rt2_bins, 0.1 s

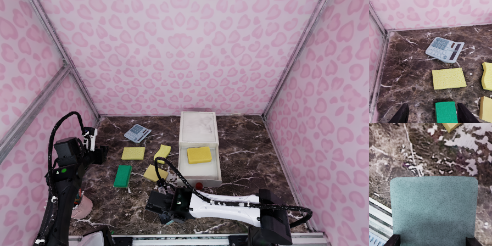R 120 47 117, 24 21 -95, 48 -88 -8, 59. L 342 351 239, 81 -7 -59, -9 -100 0, 54. Camera -78 -12 896, 65 -1 -76, -1 -100 0

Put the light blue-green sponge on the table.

0 129 129 120 129 128 124 113 128 128 128 128 128 128 103
